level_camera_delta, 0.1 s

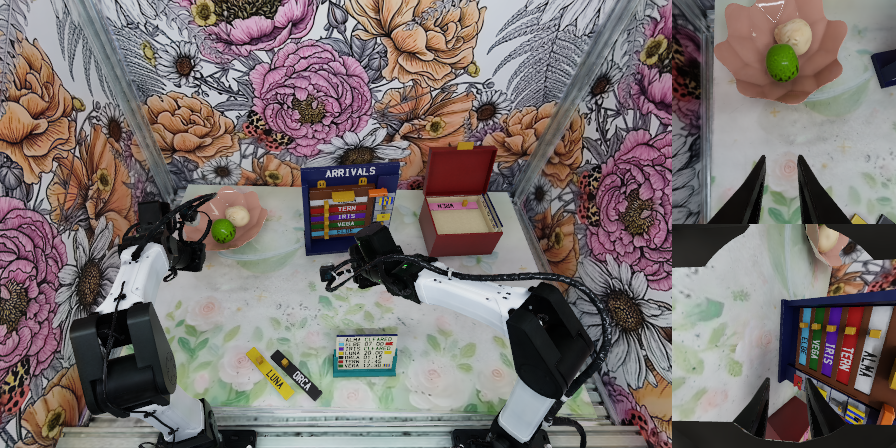R 59 743 524, -35 67 66, -15 -73 66, 38. L -327 744 522, 5 85 53, 99 1 -10, 29. Camera 887, 1 76 65, 100 -2 0

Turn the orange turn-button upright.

R539425579553520504501 L500500500500500500501
